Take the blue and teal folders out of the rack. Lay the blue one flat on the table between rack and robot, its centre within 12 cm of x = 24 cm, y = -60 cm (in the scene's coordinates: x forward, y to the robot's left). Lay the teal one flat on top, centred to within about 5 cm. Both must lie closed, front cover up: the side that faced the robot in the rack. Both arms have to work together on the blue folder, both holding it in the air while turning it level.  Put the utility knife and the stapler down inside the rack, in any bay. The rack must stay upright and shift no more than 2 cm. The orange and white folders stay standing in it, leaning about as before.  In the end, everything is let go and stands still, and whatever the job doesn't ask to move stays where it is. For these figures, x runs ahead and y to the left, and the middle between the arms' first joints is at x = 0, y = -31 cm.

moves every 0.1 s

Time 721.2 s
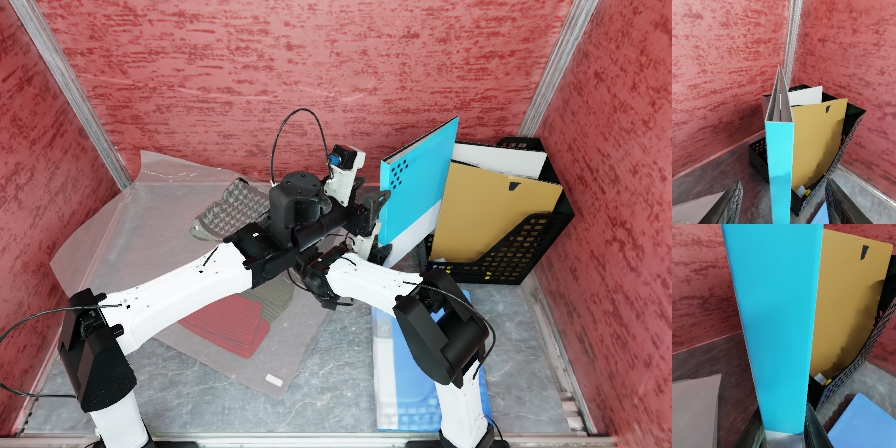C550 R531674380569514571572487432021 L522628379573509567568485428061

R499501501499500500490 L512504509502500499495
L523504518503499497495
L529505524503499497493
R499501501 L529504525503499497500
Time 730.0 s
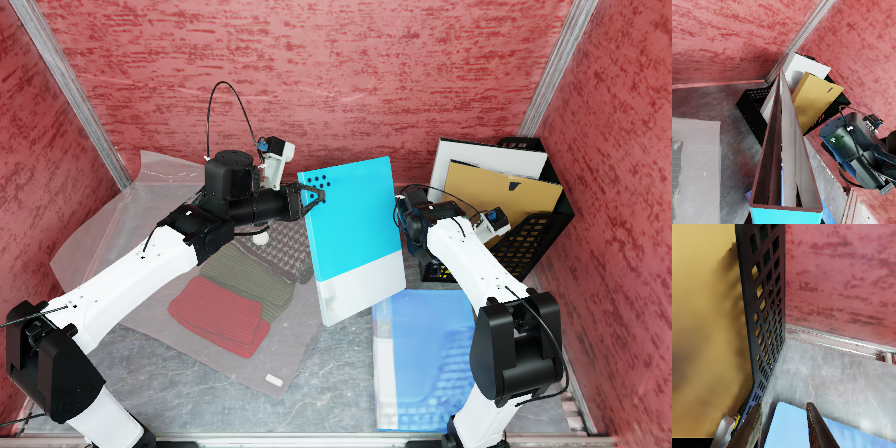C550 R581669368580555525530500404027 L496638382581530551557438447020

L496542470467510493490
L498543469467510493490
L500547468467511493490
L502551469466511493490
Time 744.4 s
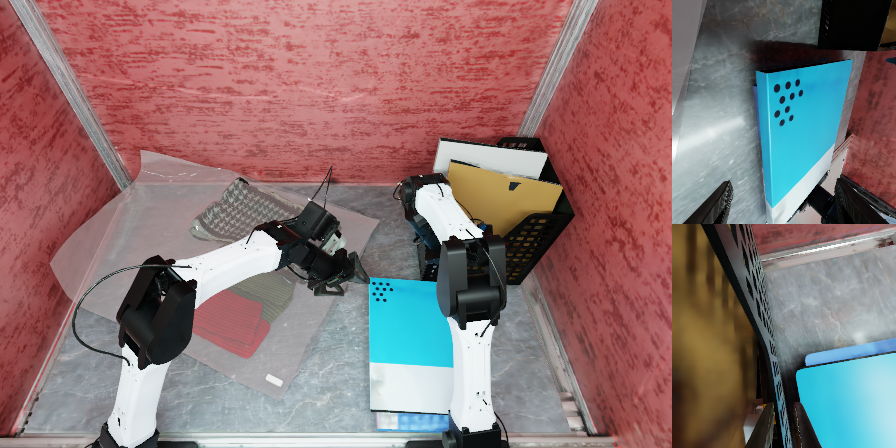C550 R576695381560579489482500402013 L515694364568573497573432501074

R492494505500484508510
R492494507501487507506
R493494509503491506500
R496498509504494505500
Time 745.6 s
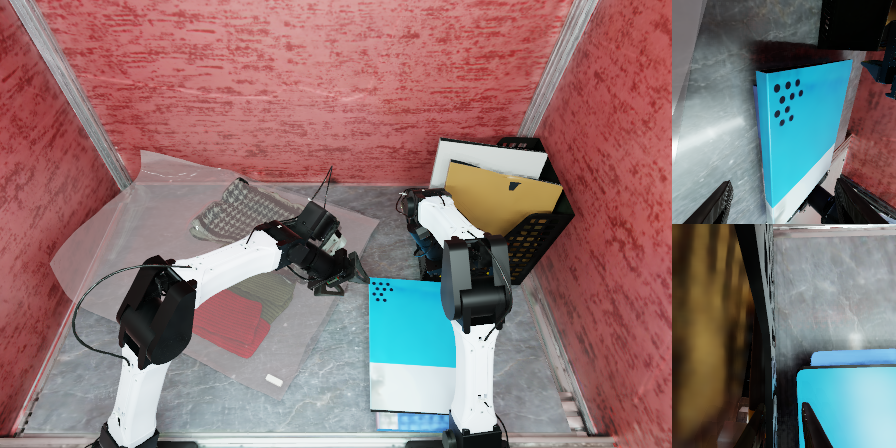C550 R575705380555583493496494400021 L515694364568573497573432501074

R504485506506498499500
R503483506506498499500
R503482505506499499500
R503481505505499499500
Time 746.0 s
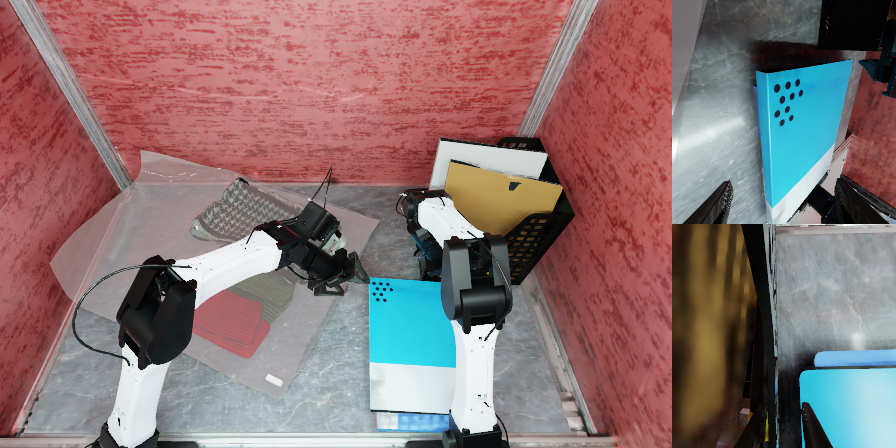C550 R575706381555583494496495400021 L515694364568573497573432501074

R503481504505499499500
R503482504505499499500
R503485504504499499500
R503491503
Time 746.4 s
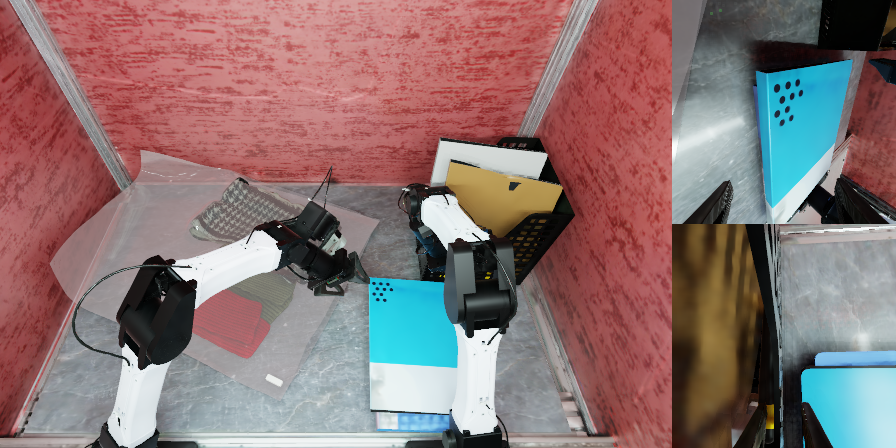C550 R576701381555584498497499400021 L515694364568573497573432501074

R502498502
R502500502
R501500502
hold
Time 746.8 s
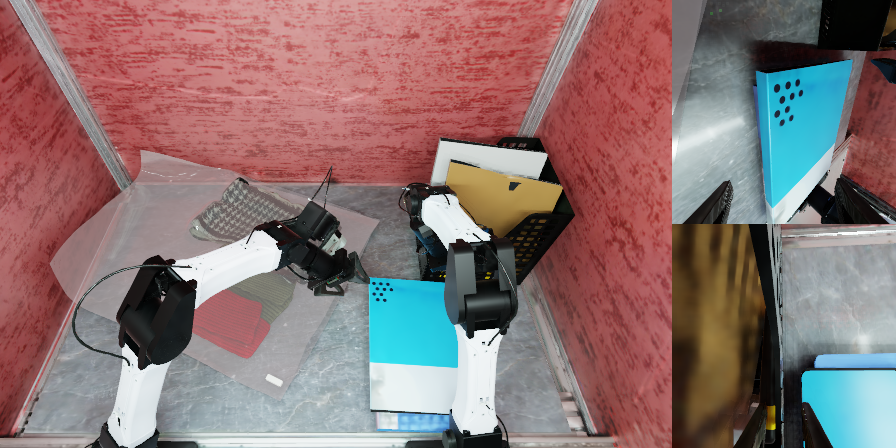C550 R576701382555583498497499400021 L515694364568573497573432501074

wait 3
R500502500
R500502500
R500502500
R500502500
R500502500500500500491
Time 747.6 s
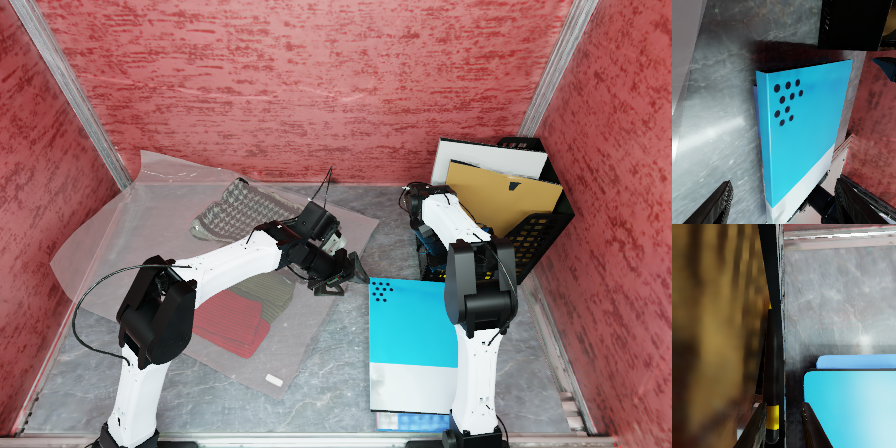C550 R576700382556583499497500400019 L515694364568573497573432501074

R500502500500500500491
R500502500500500500487
R500502499499500500489
R500502498499500500493
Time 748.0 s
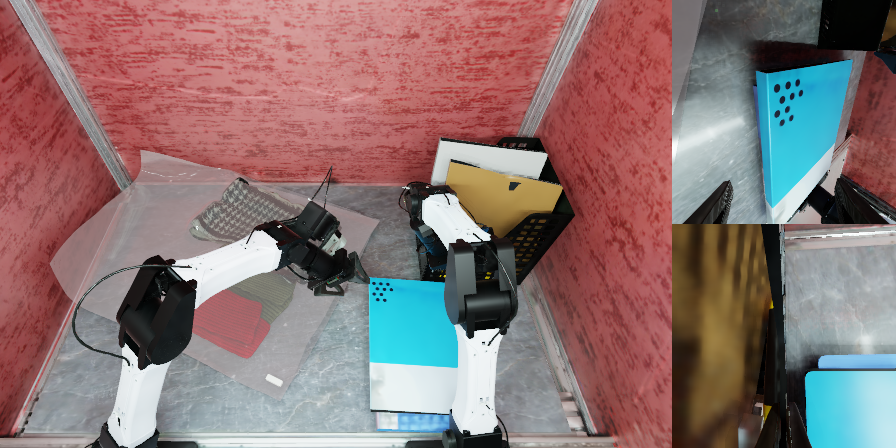C550 R576700382556583499497501400003 L515694364568573497573432501074

R500502499
R500502499
R500502499
R498502499499502500498
R497502499499503500498
R495501499499505500498
R494501499500506500498
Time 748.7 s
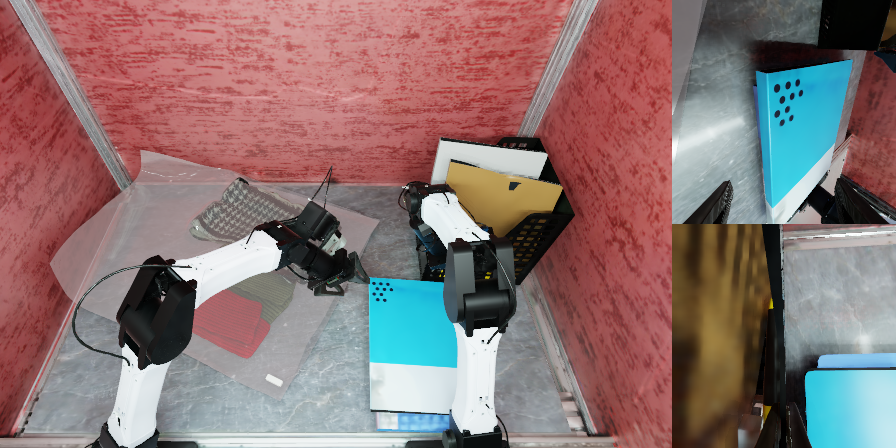C550 R576700382556583498496500400003 L515694364568573497573432501074

R493501499500507500498
R493501497500508500498
R492501496500509500498
R491501495500509501498
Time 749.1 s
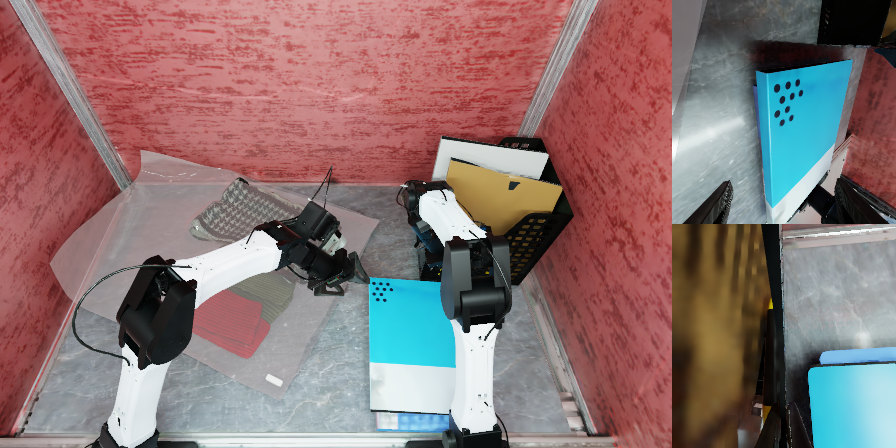C550 R576700383556583496493500400003 L515694364568573497573432501074

R491501495500510501498
R491501494500510501498
R491501493500511501498
R490501493500511501498
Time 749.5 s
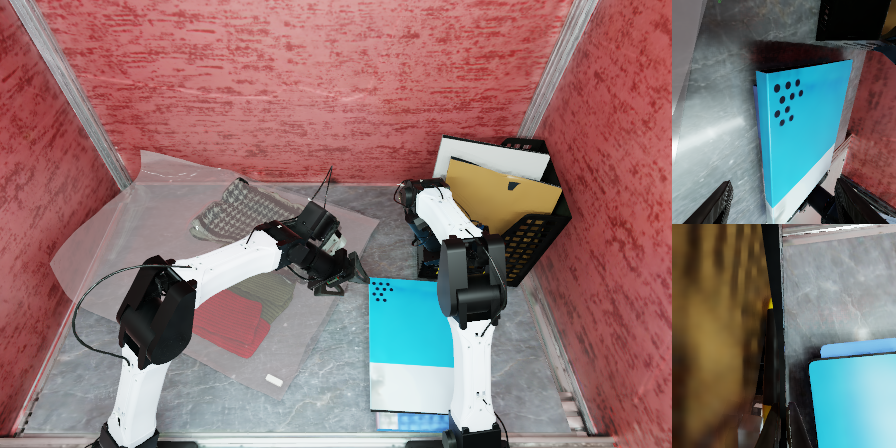C550 R574700384556583493488500401003 L515694364568573497573432501074

R490501492500512501498
R490501492500512501498
R491501491500510501498
R493501491500509501498
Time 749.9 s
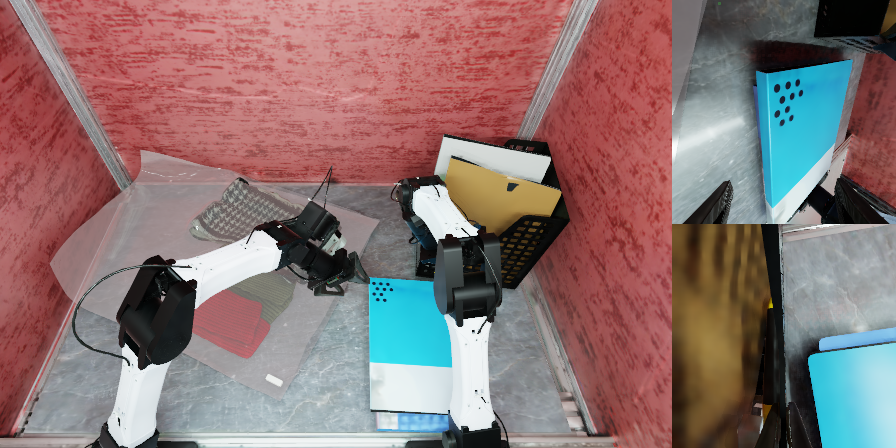C550 R573700384556583491484500401003 L515694364568573497573432501074

R494501491500508501498
R494501491500508501498
R494501491500507501498
R495501491500507501498
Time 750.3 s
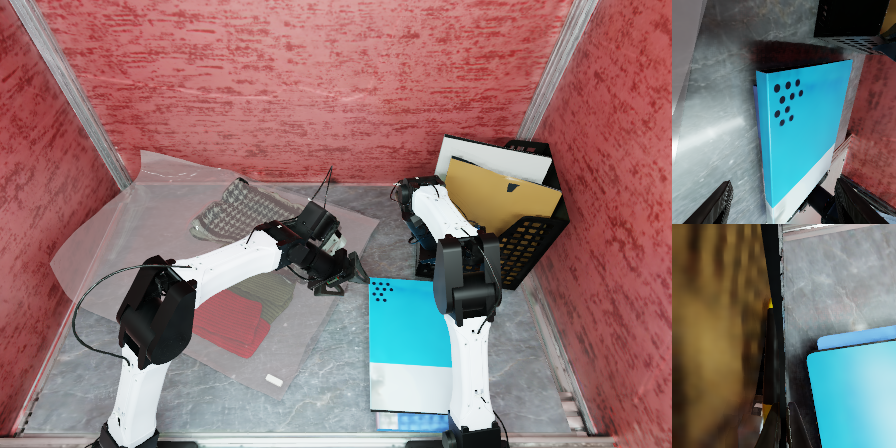C550 R573700384556582490483500401003 L515694364568573497573432501074

R495501492500507501498
R496501493500506501498
R497501495500504501498
R499501496
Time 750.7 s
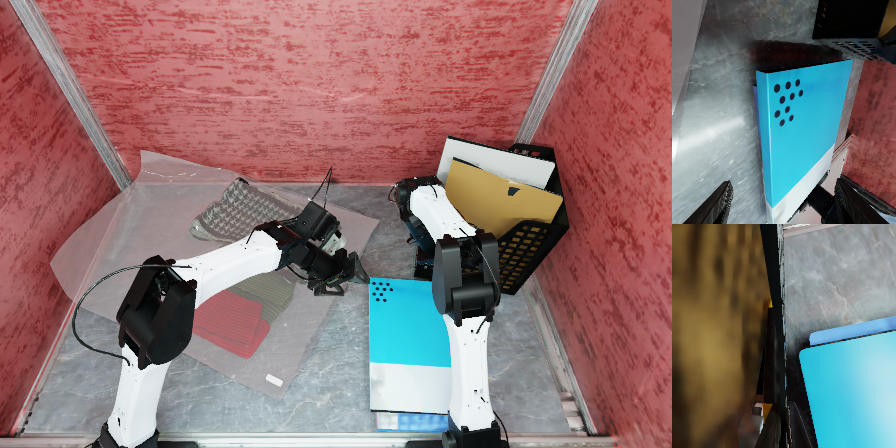C550 R572700383555583488479500402003 L515694364568573497573432501074

R499501498
hold
hold
hold
R499501499499500501520
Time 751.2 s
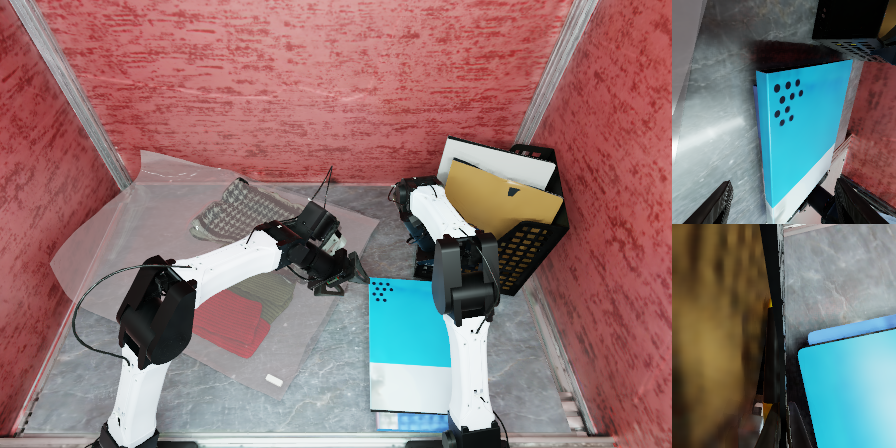C550 R571701382555583488477501403005 L515694364568573497573432501074

R499501499499500501520
R500500500499499500514
R502499503499496499500
R503499504499495499500
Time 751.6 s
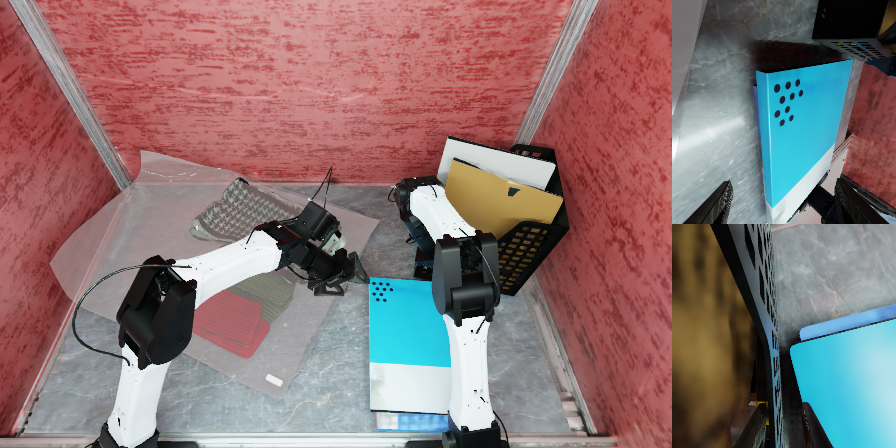C550 R570701381553584486474500404021 L515694364568573497573432501074

R503499504499495499500
R503489504500495500500 L488489498499496500500
R502478504501496501500 L476479496500492500500
R502469503502496502500 L467467494500489500500
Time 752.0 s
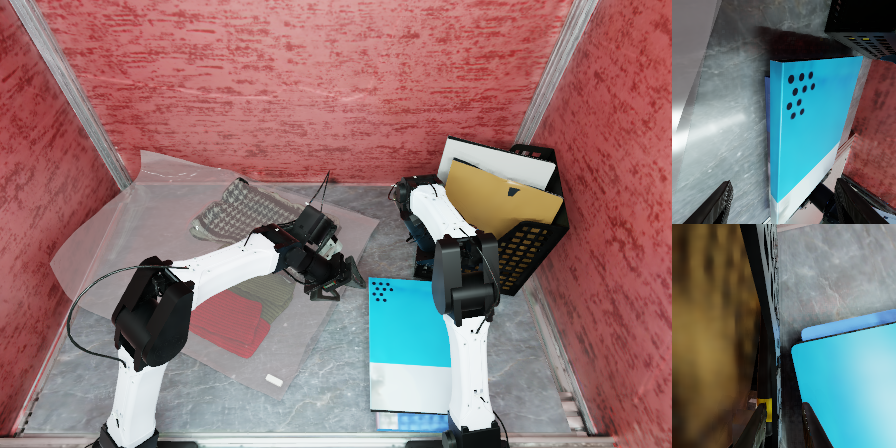C550 R570699382553584487478499403021 L511695362567575496575434505074

R503462501503496503500 L463452499503487498500
R504461489502490501500 L463446502504486497500
R505458479502485499500 L461453500502486499500
R505455472504479497507 L460462497500486500500
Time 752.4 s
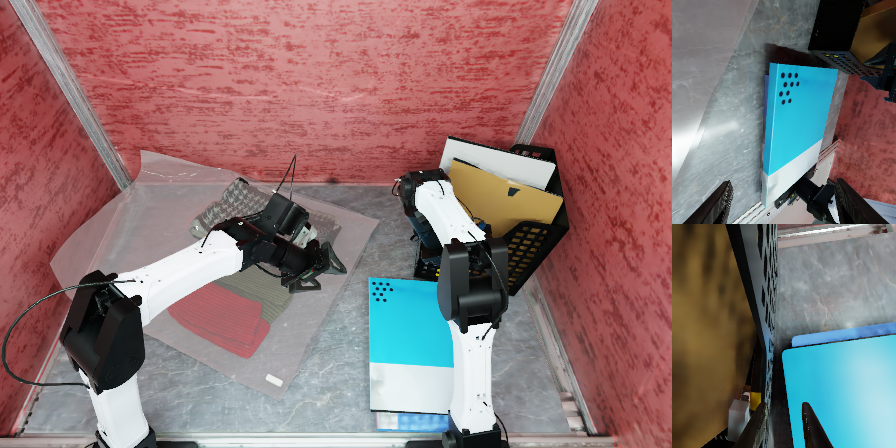C550 R571693378552584488484496401021 L502681362569572507572431510074

R505456475506476495508 L459466495499486501500
R504460479507473494508 L470477495498490501500
R503464482507472493500 L483485497499494501500
R504467485507474493506 L492495498499497501500
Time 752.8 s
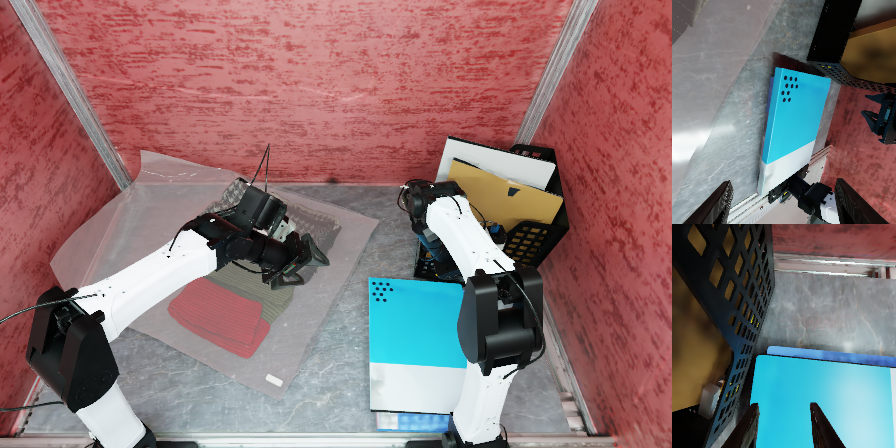C550 R572681365556583503511496401032 L493673361568572514570431517074

R504469489507477493500 L494498498499497501500
R504472493507480493500 L495497499
R503480499506486495500 L496497499
R502483500505488495500 L496495499
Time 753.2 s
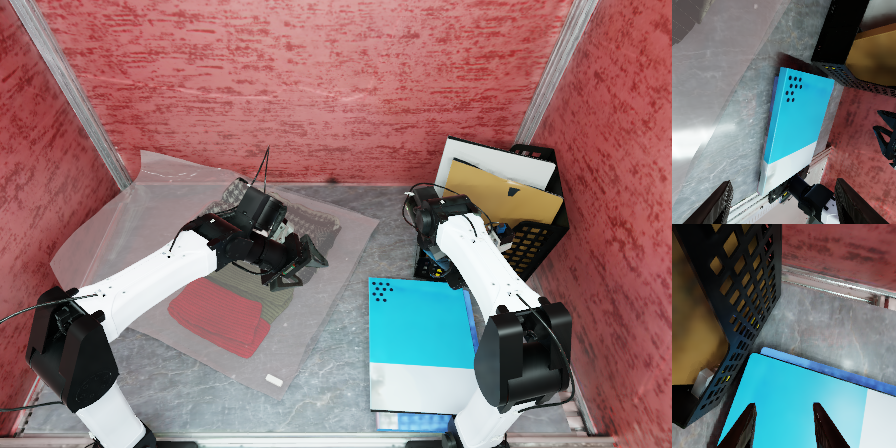C550 R573675360557581514528497404035 L492674361567573514571432519074

R502484501506489496500 L497494499
R502484499506490496500 L498495500
R502482499507491497500 L499498501
R501482501507492497500
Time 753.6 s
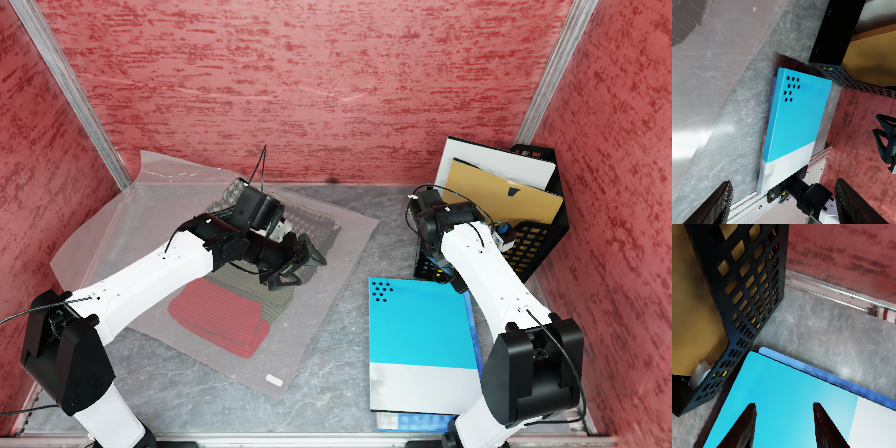C550 R574673358557580519537496407035 L491673361567573515570432519074

R501485500507493497500
R501486500506493497500
R501486500507494497500
R501487503507495497500
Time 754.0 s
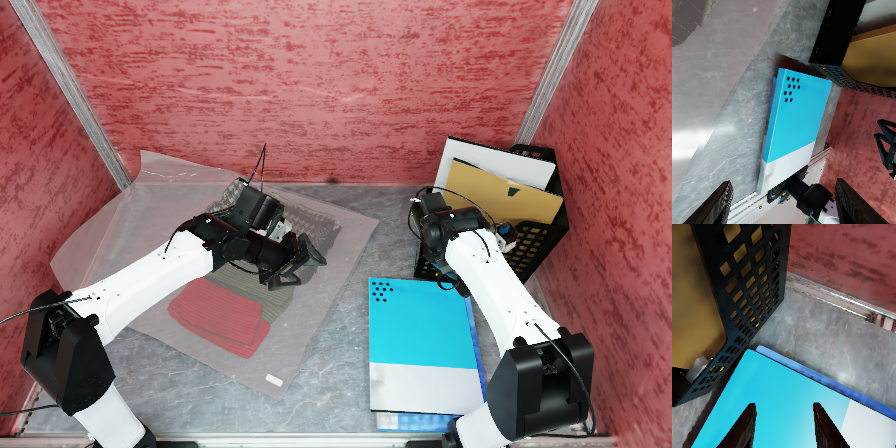C550 R574671356557580522541495409035 L491673361567573515570432520074

R500488505507497498500
R500490506507498498500
R500491507507499498500
R500491507507499498500
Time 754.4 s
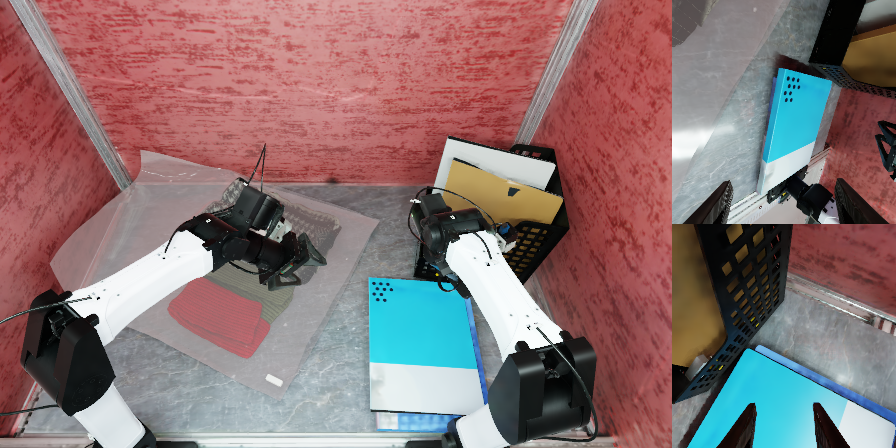C550 R574671355557579523543495410035 L491673361567573515570432520074

R501491506507499498500
R501492505506499499500
R501493503504500499500
R500496502
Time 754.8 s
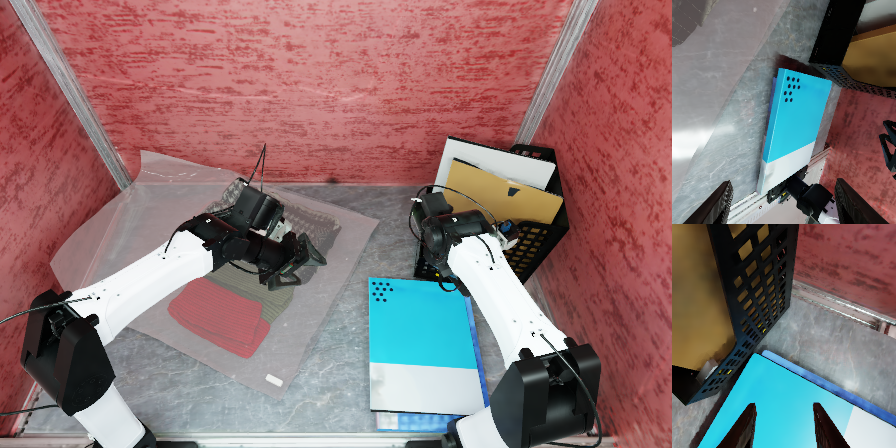C550 R574669356558577527544499410035 L491673361567573515570432520074

hold
hold
hold
hold
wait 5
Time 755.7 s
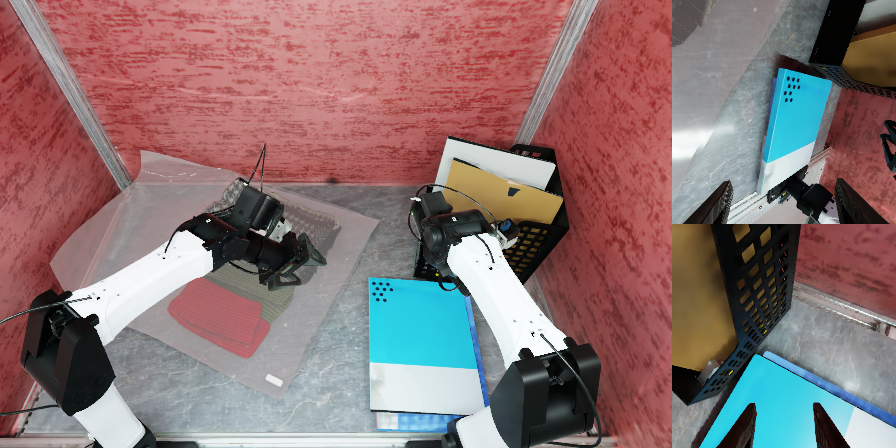C550 R574668357558577528544499410035 L491673361567573515570432520074

hold
hold
hold
hold
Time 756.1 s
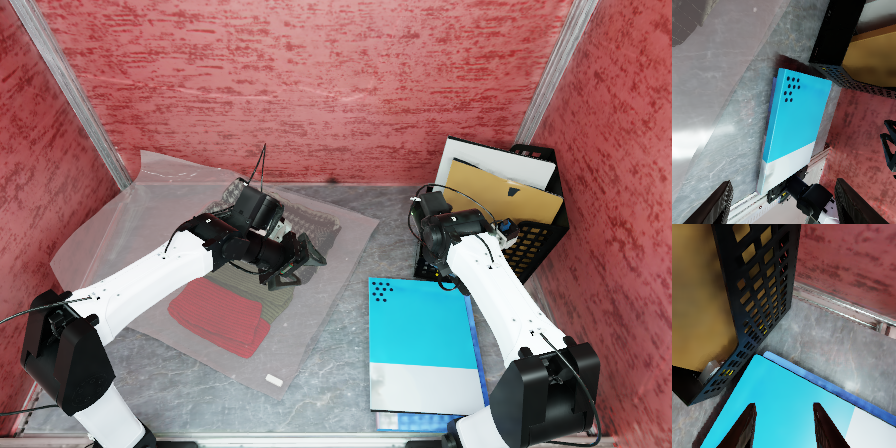C550 R574668357558577528544499410035 L491673361567573515570432520074

hold
